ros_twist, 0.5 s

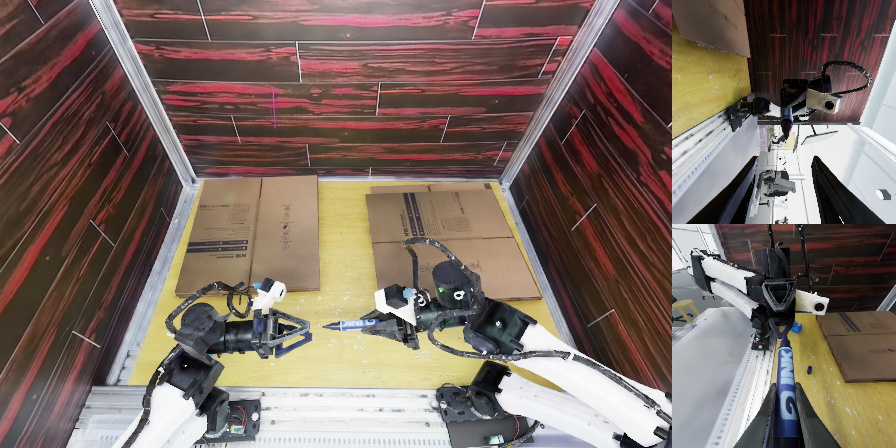R 111 -36 247, 1 95 -31, 100 -2 -3, 18. L 105 87 244, 0 -100 0, -1 0 100, 54. Camera -120 35 874, 61 -3 -79, -6 -100 -1

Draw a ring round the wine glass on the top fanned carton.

right_twist: {linear: {x: 0.001, y: 0.000, z: 0.000}, angular: {x: 0.00, y: -0.01, z: -0.01}}
right_gripper: {position: 0.000}
left_twist: {linear: {x: 0.000, y: 0.000, z: 0.000}, angular: {x: 0.00, y: 0.00, z: 0.00}}
left_gripper: {position: 0.054}
